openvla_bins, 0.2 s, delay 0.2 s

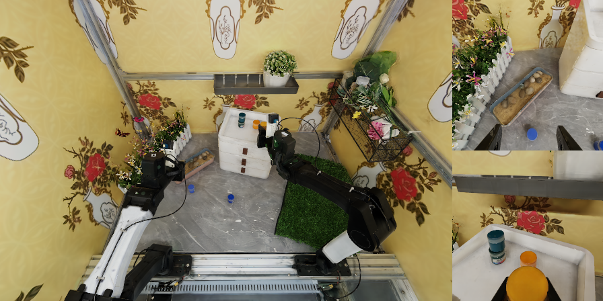R 160 -100 799, -18 -70 69, 98 -15 10, 32. L -193 46 743, 13 -35 93, 99 10 -10, 51. Camera 875, -1 -65 -76

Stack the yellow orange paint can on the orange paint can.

126 115 136 129 128 129 0 128 128 128 128 128 128 142
